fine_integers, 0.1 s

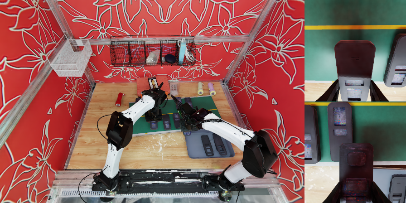R 287 -129 96, 30 1 -95, 9 -100 1, 47. L 341 71 82, -1 1 -100, 8 -100 -1, 47. Camera -99 63 864, 61 2 -79, 0 -100 -2
28735,-12886,9621,31011,1386,4800,4718,34060,7079,8233,-31314,-1228,183,4676

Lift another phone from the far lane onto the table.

25554,-10989,10732,30969,970,5344,304,34490,5555,7635,-31340,-1515,119,236
